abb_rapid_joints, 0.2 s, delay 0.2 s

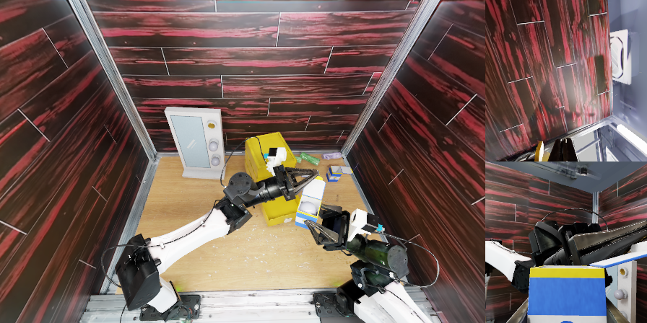R joints 23 30 24 41 -37 20, 155 -126 412, 36 82 45, 91 -42 3, 49. L joints -53 91 76 40 26 -93, 233 -126 479, 13 -92 37, -19 35 92, 0. Camera -76 60 882, 66 -2 -75, -2 -100 1
T_ROB_R: MoveAbsJ [23.1,29.6,23.8,40.8,-37.1,20.3], vmax, fine, tool0;
T_ROB_R: g_MoveTo 48.9;
T_ROB_L: MoveAbsJ [-53.1,91.2,76.2,39.7,26.4,-93.3], vmax, fine, tool0;
T_ROB_L: g_MoveTo 0.0;

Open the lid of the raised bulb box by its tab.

T_ROB_R: MoveAbsJ [23.5,29.6,23.8,40.5,-36.7,19.7], vmax, fine, tool0;
T_ROB_R: g_MoveTo 47.5;
T_ROB_L: MoveAbsJ [-52.9,91.4,76.1,39.5,27.2,-93.4], vmax, fine, tool0;
